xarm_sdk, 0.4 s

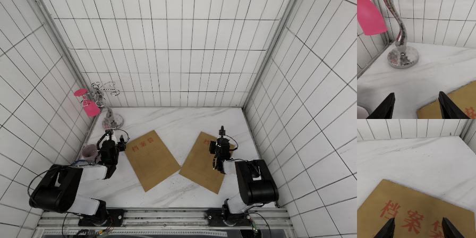R 383 -302 74, 85 -11 -51, -12 -99 2, 60. L 381 301 123, 93 21 -31, 22 -98 0, 61. Camera -126 -59 899, 64 0 -77, 0 -100 0
right.set_servo_cartesian([383.4, -301.7, 74.5, 178.0, -59.3, -5.1])
right.set_gripper_position(552)
left.set_servo_cartesian([381.1, 300.7, 123.1, -179.3, -72.2, 11.8])
left.set_gripper_position(561)

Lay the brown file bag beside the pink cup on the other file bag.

right.set_servo_cartesian([385.3, -244.2, 80.7, 179.9, -48.6, 1.3])
left.set_servo_cartesian([362.6, 283.7, 111.3, -190.3, -58.3, 23.6])
left.set_gripper_position(550)
